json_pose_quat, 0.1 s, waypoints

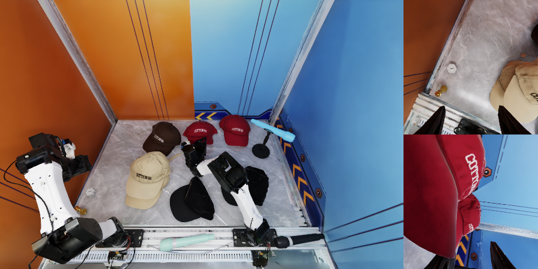R 484 -82 96, 91 -40 -15, 16 1 99, 45. L 207 439 266, 37 17 -92, 42 -91 0, 66. Camera -134 -64 891, 65 0 -76, 0 -100 0
{"right": {"position": [0.484, -0.082, 0.096], "rotation": [0.559, 0.619, 0.436, 0.338], "gripper": 0.045}, "left": {"position": [0.207, 0.439, 0.266], "rotation": [0.046, -0.956, -0.209, -0.201], "gripper": 0.066}}

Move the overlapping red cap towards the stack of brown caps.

{"right": {"position": [0.488, -0.092, 0.084], "rotation": [0.512, 0.654, 0.473, 0.293], "gripper": 0.066}, "left": {"position": [0.207, 0.438, 0.267], "rotation": [0.044, -0.956, -0.209, -0.202]}}
